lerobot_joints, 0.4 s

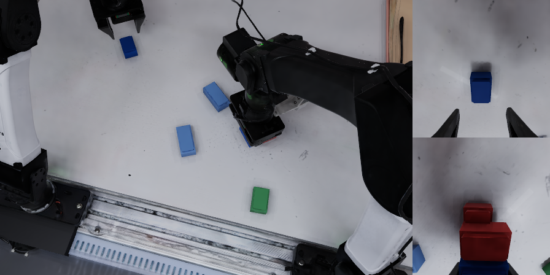R joints 45 106 69 -53 2 96, 231 -77 47, 0 0 -100, -78 -62 0, 47. L joints -6 122 98 -66 0 -40, 403 257 69, -1 0 -100, 55 -84 -1, 52. Camera -97 -71 720, 40 11 -91, 25 -97 -1
{"right_j1.pos": 45.1, "right_j2.pos": 105.9, "right_j3.pos": 68.9, "right_j4.pos": -53.0, "right_j5.pos": 1.8, "right_j6.pos": 95.5, "right_grip.pos": 52, "left_j1.pos": -5.8, "left_j2.pos": 122.2, "left_j3.pos": 98.3, "left_j4.pos": -66.3, "left_j5.pos": 0.1, "left_j6.pos": -39.5, "left_grip.pos": 58}

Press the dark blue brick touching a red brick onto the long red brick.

{"right_j1.pos": 44.8, "right_j2.pos": 105.1, "right_j3.pos": 69.1, "right_j4.pos": -53.1, "right_j5.pos": 2.2, "right_j6.pos": 95.2, "right_grip.pos": 36, "left_j1.pos": -5.8, "left_j2.pos": 122.2, "left_j3.pos": 98.3, "left_j4.pos": -66.3, "left_j5.pos": 0.1, "left_j6.pos": -39.5, "left_grip.pos": 58}
